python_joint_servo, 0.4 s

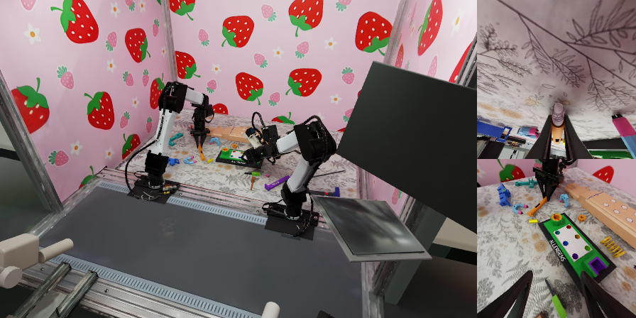R joints 41 69 25 8 -16 -13, 223 -56 98, 41 71 -57, 87 -50 0, 71. L joints -7 127 94 -73 4 -40, 345 251 17, -28 -4 -96, 54 -83 -12, 17. Camera -871 -350 872, 78 25 -58, 30 -95 0
right.servo_j([0.708, 1.211, 0.437, 0.133, -0.285, -0.219])
right.gripper.move(0.071)
left.servo_j([-0.124, 2.210, 1.643, -1.274, 0.068, -0.704])
left.gripper.move(0.017)

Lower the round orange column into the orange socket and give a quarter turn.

right.gripper.move(0.070)
left.servo_j([-0.121, 2.211, 1.649, -1.289, 0.070, -0.701])
left.gripper.move(0.000)
